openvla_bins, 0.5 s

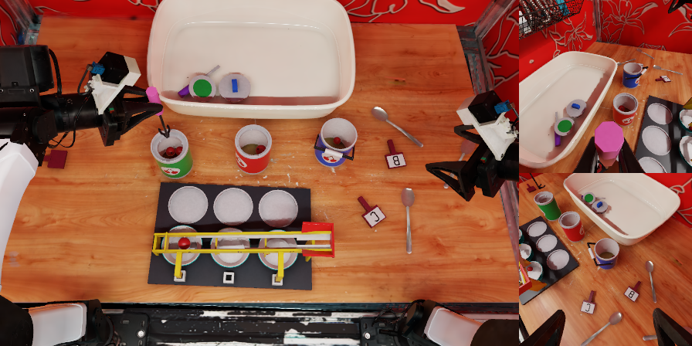R 304 -38 671, -61 -22 76, 65 -69 32, 81. L -176 -115 686, 83 -21 52, 40 87 -28, 16. Camera 860, 3 -37 -93

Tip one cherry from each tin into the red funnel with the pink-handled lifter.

128 128 128 128 128 128 239 128 128 128 128 127 128 0
